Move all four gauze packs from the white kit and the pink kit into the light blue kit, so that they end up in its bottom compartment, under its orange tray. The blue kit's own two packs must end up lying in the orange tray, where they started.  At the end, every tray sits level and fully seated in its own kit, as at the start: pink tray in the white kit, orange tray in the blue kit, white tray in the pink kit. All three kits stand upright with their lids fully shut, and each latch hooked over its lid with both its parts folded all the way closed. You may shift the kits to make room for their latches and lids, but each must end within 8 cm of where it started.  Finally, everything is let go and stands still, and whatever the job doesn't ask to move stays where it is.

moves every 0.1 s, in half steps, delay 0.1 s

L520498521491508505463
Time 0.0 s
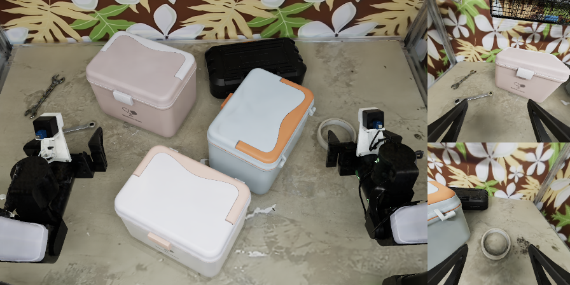C557 R577672369497529596599491506097 L433665365504517599600493497096

L540496541482514509463
L555490558473522514480
L557488559467526518500
L537506533470520516500
L534520521461520517500
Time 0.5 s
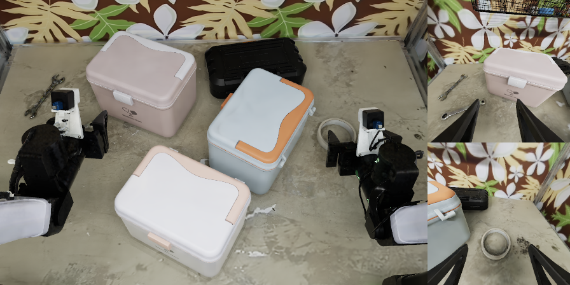C557 R577672369497529596599491506097 L441661376513527595599498487060

L533526515458522519500
L527512514467518516500
L525508513466520517500
L523522507457520517500
L519518505465518515500
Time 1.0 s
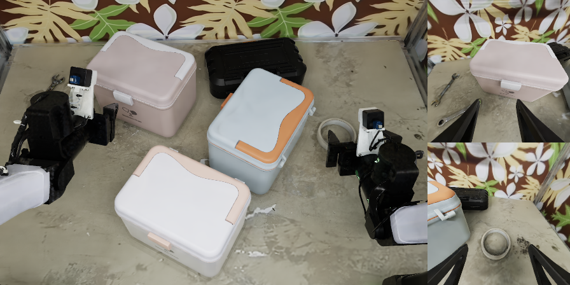C557 R577672369497529596599491506097 L446662380519547586597503477060

L520518502462520514500
L517528494455520514500
L514522496462516511500
L513516494460516511500
L514518489455518511500
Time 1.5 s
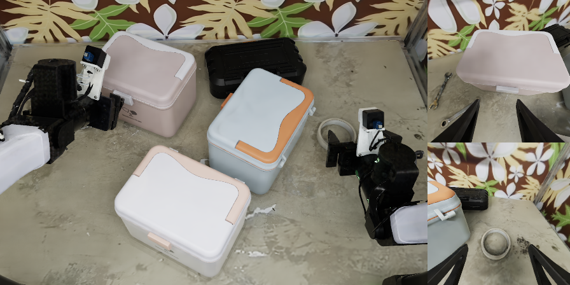C557 R577672369497529596599491506097 L448662383522564574595504468060

L514516492461516510500
L514514489461516510500
L515518482459516509500
L513512487460514508500
L509510485470510505500
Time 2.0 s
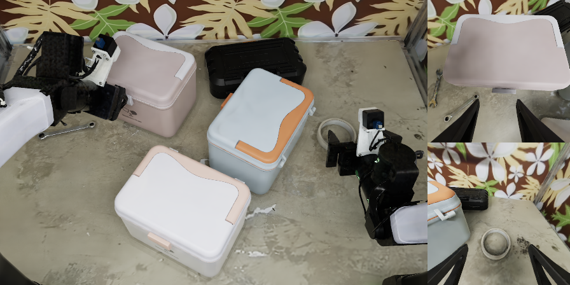C557 R577672369497529596599491506097 L450662385523578558592502461060

L507514477479508504500
L505512478487506501500
L506508487491506501500
L506504494494504499500
L507502496496504500500
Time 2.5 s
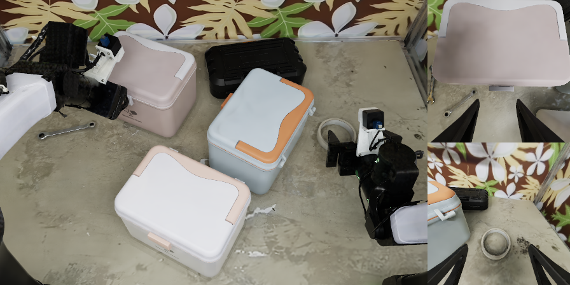C557 R577672369497529596599491506097 L450663383523583551591500460060

L506500499
L504498500
hold
hold
hold
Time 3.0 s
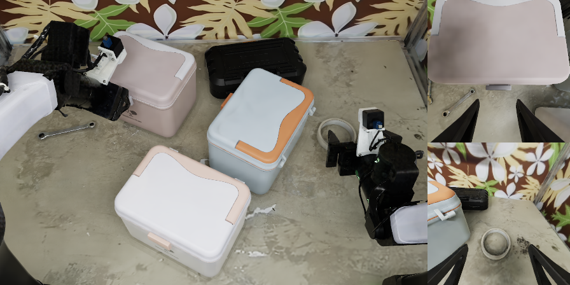C557 R577672369497529596599491506097 L451663382523584549591499458060

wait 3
L503510508
L507518512
L509524515
L508514514
L504510514
L501510513
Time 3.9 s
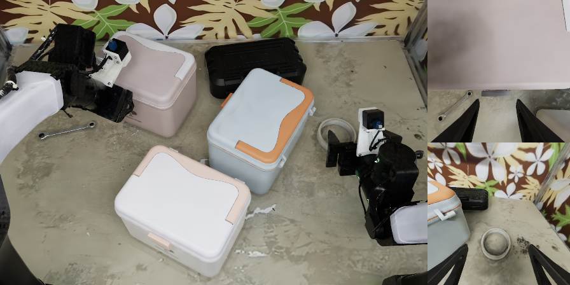C557 R577672369497529596599491506097 L452667383524584548590499457060

L502514515
L504518514
L503518512
L502514511
L498508508
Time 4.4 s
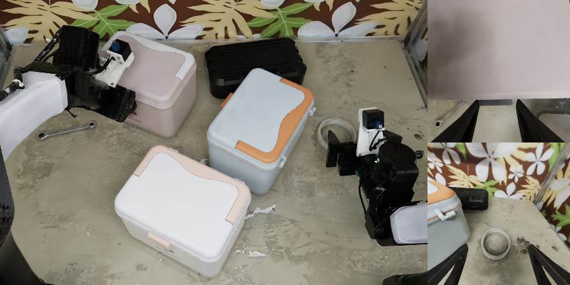C557 R577672369497529596599491506097 L453669385524584548590499457060

L499506506
L498504504
L497504502
L497506502
L497506502
L498506501
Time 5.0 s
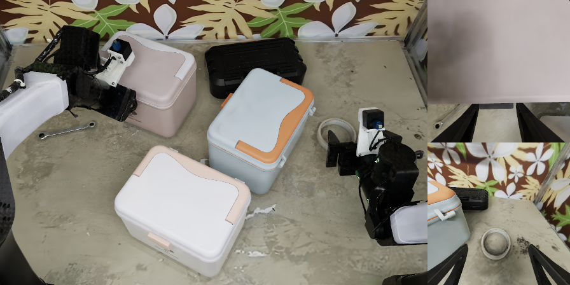C557 R577672369497529596599491506097 L453669386524583549590500457060

L497508499
L498508497
L498508497
L500506496
L500504496
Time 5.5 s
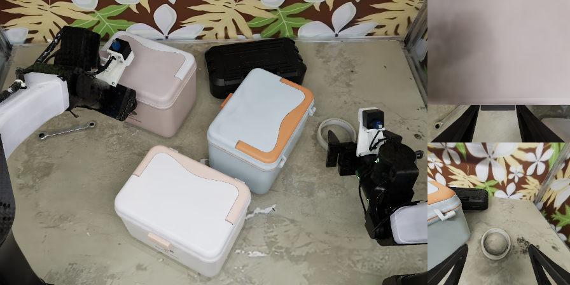C557 R577672369497529596599491506097 L453670387523583550591500458060

hold
hold
hold
hold
L500498500500500500474
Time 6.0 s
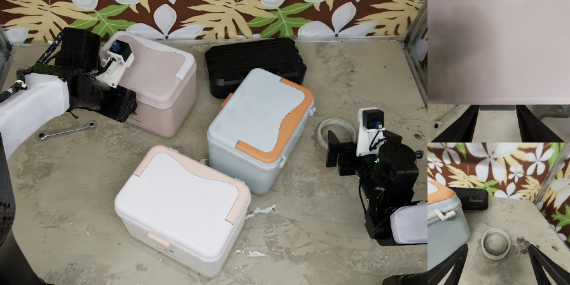C557 R577672369497529596599491506097 L453670386523584549591500458060

L500498500500500500474
L500498500500500500486
L500498500500500500492
L500498500500500500492
L500498500500500500492
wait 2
L502494499500486500490
L501490497500472500490
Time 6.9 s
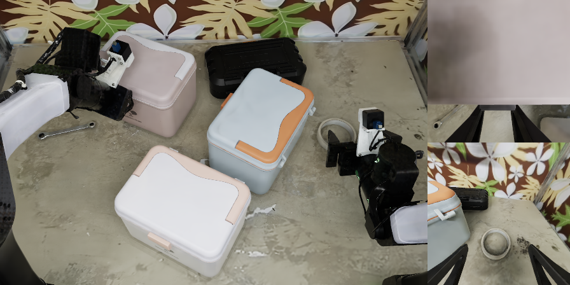C557 R577672369497529596599491506097 L453670386523584550591500459042

L507490493501462497490
L510490489501454497490
L509490488502452499490
L509492485500452500490
L504500476494460501490
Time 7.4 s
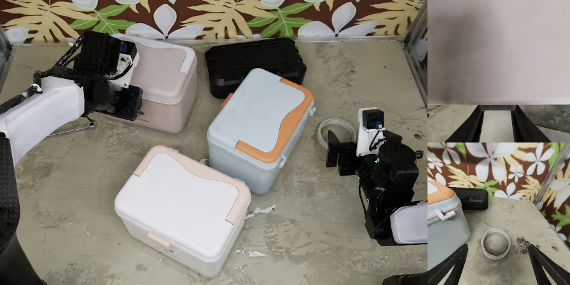C557 R577672369497529596599491506097 L459670385513584553597499477042

L498510471488468503490
L491510470479478504490
L486508469473486505490
L484508467465490505490
L487510468464494506490
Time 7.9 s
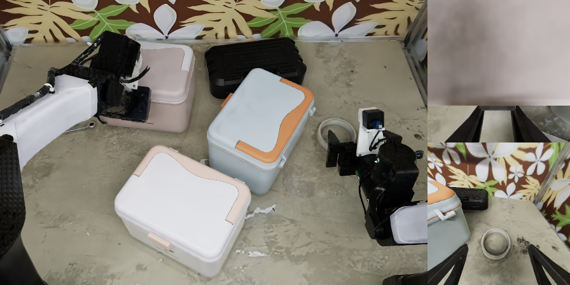C557 R577672369497529596599491506097 L460670382506588547599499488042

L489506467457496506490
L488502465450498507490
L487498463446498508490
L486494462443498507490
L486486466448500507490
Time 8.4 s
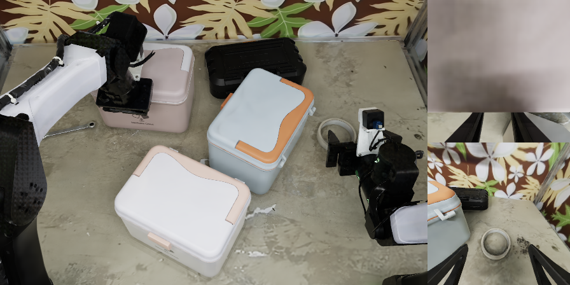C557 R577672369497529596599491506097 L461669380503597523599499489042

L488480472450500507490
L488478484467500504490
L490478495480500503490
L490480499497500499490
L493476511511500498490
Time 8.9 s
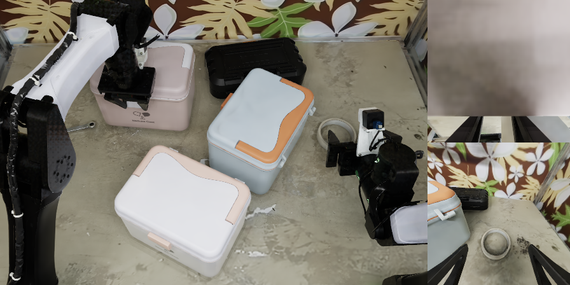C557 R577672369497529596599491506097 L461667381501600506600499490042

L493476516524500497490
L494472518533500496490
L494462518545500496490
L495460519551498495490
L496458517551498495490
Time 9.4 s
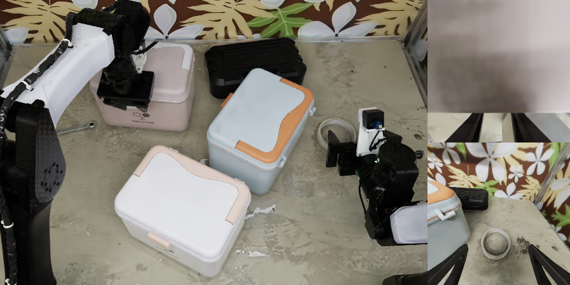C557 R577672369497529596599491506097 L461668380503598519599499489042

L497454518552498493490
L497456518552498493490
L497456518552496493490
L497456518552496493490
L497458518554496492490
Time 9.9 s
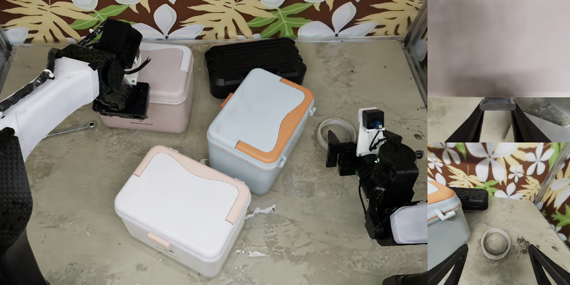C557 R577672369497529596599491506097 L460668379505591542599499489042

L498456520557496493490
L498454520557496493490
L500452523559496492490
L500450526563496492490
L500448526559496492490
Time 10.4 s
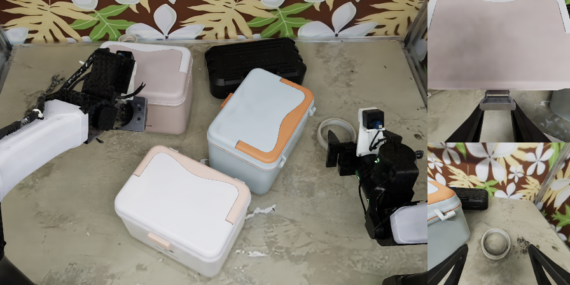C557 R577672369497529596599491506097 L460668378507576565599499489042

L500448526554496492490
L500446523550498493490
L500446523550498493490
L499446522559498492490
L498446520566498490490
